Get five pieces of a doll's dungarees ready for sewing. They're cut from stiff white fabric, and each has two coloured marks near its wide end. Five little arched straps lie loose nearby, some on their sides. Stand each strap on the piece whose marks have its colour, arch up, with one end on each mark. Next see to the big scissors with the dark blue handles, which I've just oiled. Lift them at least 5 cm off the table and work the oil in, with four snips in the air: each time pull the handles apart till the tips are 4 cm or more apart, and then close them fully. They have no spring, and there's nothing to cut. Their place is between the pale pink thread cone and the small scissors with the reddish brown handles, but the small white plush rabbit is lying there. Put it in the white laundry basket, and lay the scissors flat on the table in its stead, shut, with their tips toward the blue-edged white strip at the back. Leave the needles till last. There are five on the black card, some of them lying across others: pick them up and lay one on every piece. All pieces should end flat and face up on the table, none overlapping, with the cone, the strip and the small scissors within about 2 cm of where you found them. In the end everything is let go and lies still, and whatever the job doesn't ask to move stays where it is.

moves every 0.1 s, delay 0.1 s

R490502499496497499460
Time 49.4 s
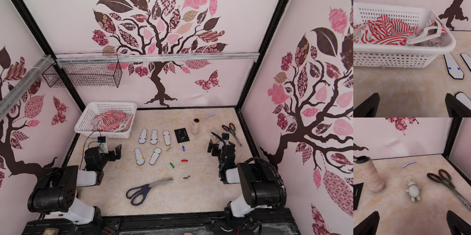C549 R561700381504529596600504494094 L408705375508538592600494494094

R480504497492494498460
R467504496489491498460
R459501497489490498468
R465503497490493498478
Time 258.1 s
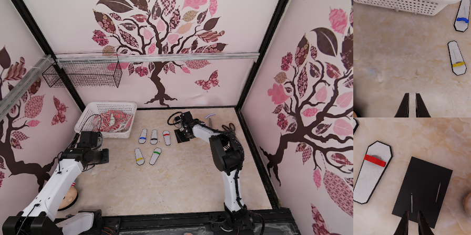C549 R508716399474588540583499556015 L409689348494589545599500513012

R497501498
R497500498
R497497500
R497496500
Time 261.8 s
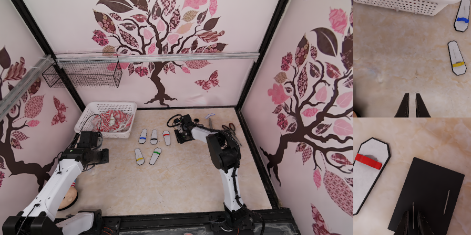C549 R507723400472587540582500557015 L409689348494589545599500513012

hold
hold
R499501500500500500485
R499501501500500500485
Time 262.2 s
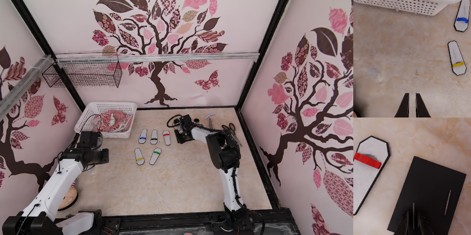C549 R506723400472587540582500557005 L409689348494589545599500513012

hold
hold
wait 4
R499485503502501501500
R497468506504501502500
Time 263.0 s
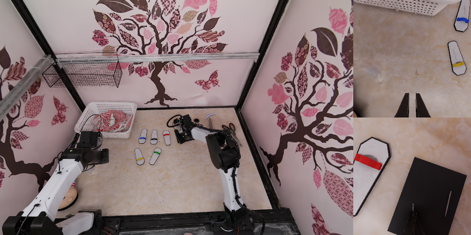C549 R506723400472587540582500557000 L409689348494589545599500513012

R498469506504501501500
R498471505504501501500
R500477503504501501500
R502479501503501501500
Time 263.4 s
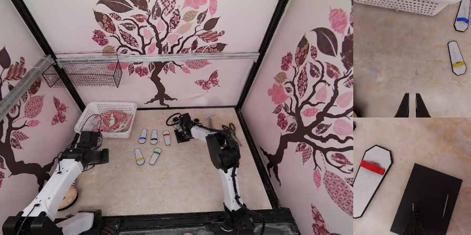C549 R505721401472587541582500557000 L409689348494589545599500513012

R502479502504501501500
R502479502504501501500
R498465500504506501500
R495453497503511501500
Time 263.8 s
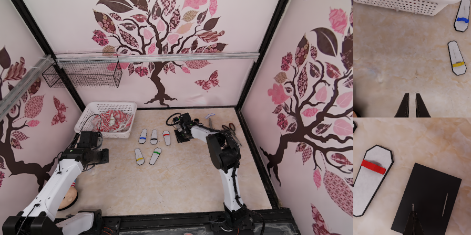C549 R505718401472586542583500556000 L409689348494589545599500513012

R485457487502517502500
R476467479501521502500
R482484479499519501500
R483495477497521500500
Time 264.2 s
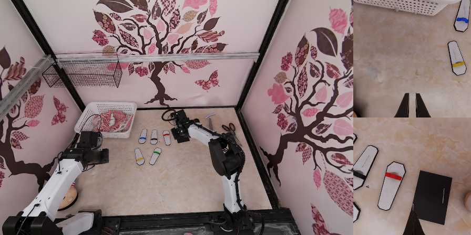C549 R496705395476584548590501545000 L409689348494589545599500513012

R484500477497524500500
R489498483499522500500
R484496482500523501500
R480498478500524501500
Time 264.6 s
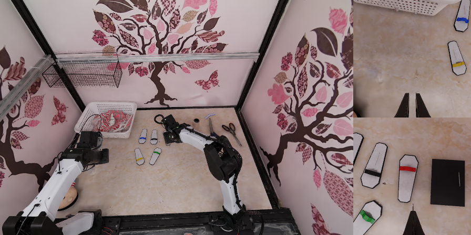C549 R490705387484586548596502528000 L409689348494589545599500513012

R485498483501522500500
R483503480500523500500
R484510478498525498500
R489514482498522497500
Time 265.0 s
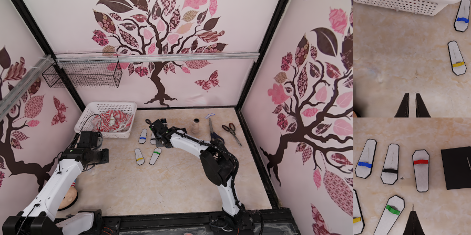C549 R480700380489585552599506510000 L409689348494589545599500513012

R490520480497523495500
R490525474496524494500
R492523478497522494500
R492525476497522493500
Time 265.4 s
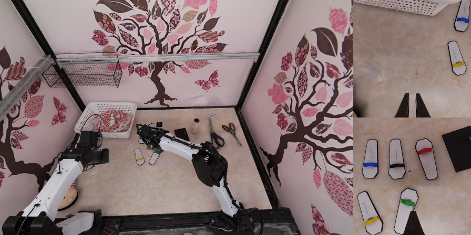C549 R472702372498586551599507491000 L409689348494589545599500513012

R495525477497522493500
R495524480497521493500
R503522485498517492500
R508525490498512491500
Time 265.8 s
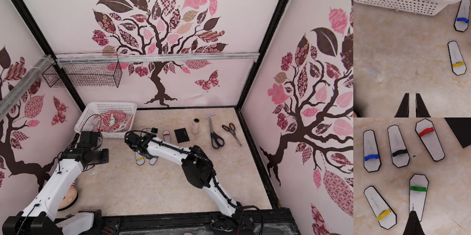C549 R465705366506587548596507475000 L409689348494589545599500513012

R510527494498507491500
R508528497499504491500
R507528498499503492500
R506526499500502492500
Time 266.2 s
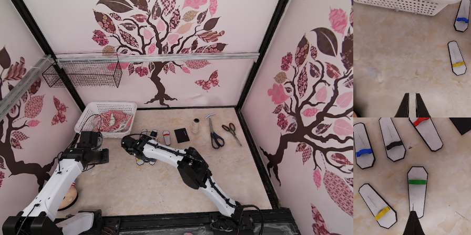C549 R465709363510588547595505470000 L409689348494589545599500513012

R505524500500501493500
R504524499500501493500
R504525499500501493500
R504525499500501493500
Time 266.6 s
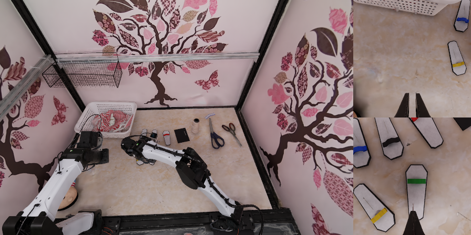C549 R465711363511588546595504469000 L409689348494589545599500513012

R505522500500500493500
R506518501501500493500
R506516502501500493500
R507516502501500493500
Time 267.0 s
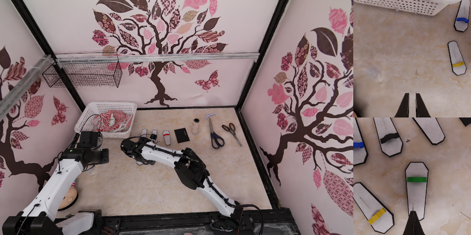C549 R464712362512588546595504469000 L409689348494589545599500513012

R506517502501500493500
R506515502500500494500
R504509501500500496500
R502502501
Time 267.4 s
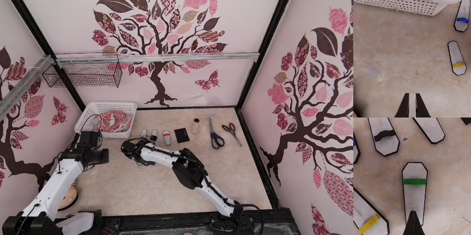C549 R466717363516587546595499469000 L409689348494589545599500513012

R501497501
R500497500
R500498499
R501498499
